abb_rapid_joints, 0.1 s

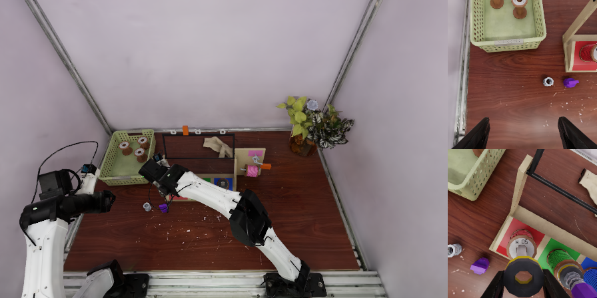R joints 61 131 125 -55 25 24, 336 139 157, 58 15 -80, 45 -88 16, 39. L joints 22 54 59 -62 13 18, 230 356 223, 57 -1 -82, -1 -100 1, 73. Camera -112 -68 900, 63 0 -77, -1 -100 -1
T_ROB_R: MoveAbsJ [61.4,130.9,124.8,-55.3,25.0,24.2], vmax, fine, tool0;
T_ROB_R: g_MoveTo 38.8;
T_ROB_L: MoveAbsJ [21.9,54.1,59.2,-62.4,12.6,18.3], vmax, fine, tool0;
T_ROB_L: g_MoveTo 72.6;

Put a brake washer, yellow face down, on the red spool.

T_ROB_R: MoveAbsJ [61.2,131.7,123.0,-53.5,24.6,23.7], vmax, fine, tool0;
T_ROB_R: g_MoveTo 0.0;
T_ROB_L: g_MoveTo 73.6;
